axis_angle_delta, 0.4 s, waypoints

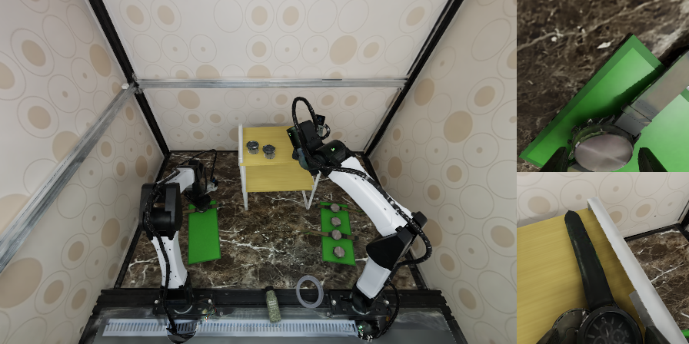R 425 -132 357, 81 -23 -53, -29 -96 -2, 58. L 376 310 29, -1 0 -100, -61 -79 1, 50. Camera -119 53 876, 64 0 -77, 0 -100 1

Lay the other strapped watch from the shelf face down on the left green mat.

right position: 0.1 0.1 -0.5; rotation: -0.80 0.60 0.06 0.9; gripper: 5.9
left position: 0.0 0.0 0.0; rotation: 0.75 -0.49 0.44 0.1; gripper: 5.0
